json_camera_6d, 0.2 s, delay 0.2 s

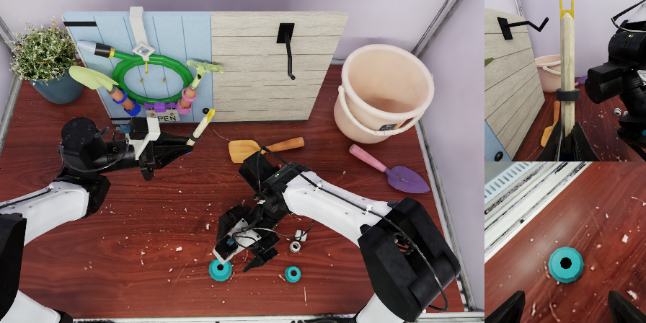R -17 195 796, -53 71 47, -66 -69 29, 81. L -112 -32 725, 98 -16 15, 20 92 -34, 11. Camera 861, 5 -44 -90
{"right": {"position": [-0.017, 0.195, 0.796], "rotation": [-0.532, 0.159, -0.832, -0.664, -0.688, 0.293], "gripper": 0.081}, "left": {"position": [-0.112, -0.032, 0.725], "rotation": [0.083, -0.360, -0.929, 0.204, 0.919, -0.338], "gripper": 0.011}}

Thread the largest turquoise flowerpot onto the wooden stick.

{"right": {"position": [-0.017, 0.195, 0.796], "rotation": [-0.533, 0.157, -0.831, -0.664, -0.687, 0.296], "gripper": 0.080}, "left": {"position": [-0.112, -0.032, 0.724], "rotation": [0.082, -0.361, -0.929, 0.211, 0.917, -0.338], "gripper": 0.000}}
